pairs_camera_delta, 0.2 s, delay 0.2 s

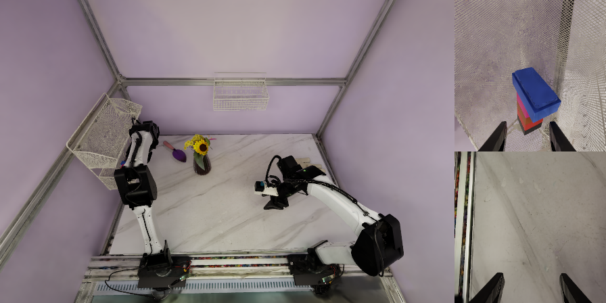R 162 209 786, -55 55 63, 1 -74 67, 55. L -449 45 872, -72 49 49, 69 48 53, 41. Camera 890, 1 -64 -77

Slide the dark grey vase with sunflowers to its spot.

R: position x=+0 y=+0 z=+0 grip=+1 | L: position x=+48 y=-29 z=-46 rotation rx=+11.6 ry=+3.8 rz=+12.6 grip=+1
